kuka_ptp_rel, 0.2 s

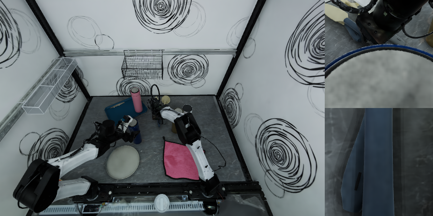R joints 28 140 109 -32 13 22, 510 -46 22, 50 4 -87, 8 -100 0, 38. L joints -24 72 31 15 18 9, 319 108 163, 65 -63 -42, -70 -72 0, 89. Camera -133 -56 881, 65 -2 -76, -2 -100 0

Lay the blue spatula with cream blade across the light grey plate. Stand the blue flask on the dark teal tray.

R: GRIP(0.0)
L: PTP_REL {A1 -0.06, A2 0.00, A3 0.00, A4 0.00, A5 -0.02, A6 0.00}
L: GRIP(49.0)
